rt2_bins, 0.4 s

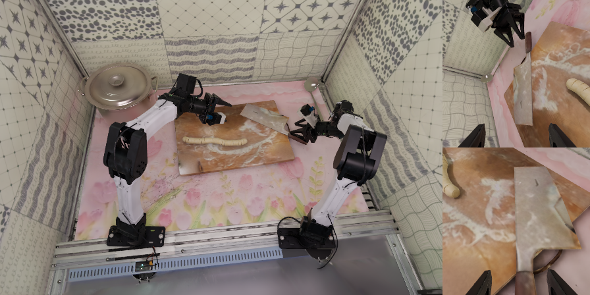R 421 -306 88, 39 72 -57, 87 -49 -2, 52. L 413 -8 196, 10 -91 -40, -57 28 -77, 58. Camera -185 20 944, 51 -1 -86, 1 -100 2

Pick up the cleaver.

0 128 128 128 128 128 128 108 128 128 128 128 128 128 87
